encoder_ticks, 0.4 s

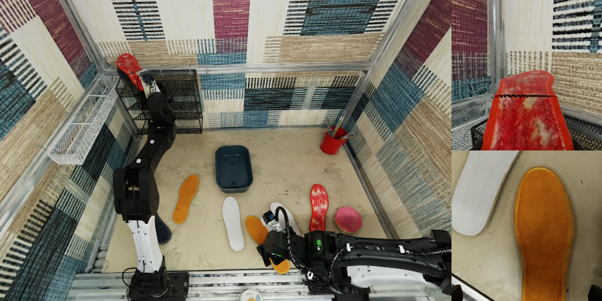R joints 77 62 35 -38 20 44, 111 -82 95, 41 31 -86, 48 -87 -9, 92. L joints -4 117 102 36 -39 12, 594 368 422, 77 58 26, 60 -80 2, 57. Camera -94 58 866, 63 1 -78, -2 -100 -2
2927,2751,2449,1616,2271,2548,92,1998,3383,3205,2459,1603,2181,57

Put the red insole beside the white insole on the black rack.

2929,2730,2426,1582,2311,2523,92,2011,3457,3448,2047,1585,2046,16
